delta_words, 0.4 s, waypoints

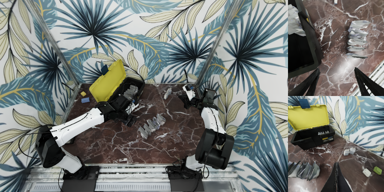R 240 659 520, -62 38 68, 74 0 67, 0. L -83 709 395, 34 87 35, 73 -1 -69, 83. Camera 894, 0 78 62, 100 0 0

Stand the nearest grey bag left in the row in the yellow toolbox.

R right 0 tipaway 0 L right 18 down 35 near 81 cw 6 tipleft 1 open 1
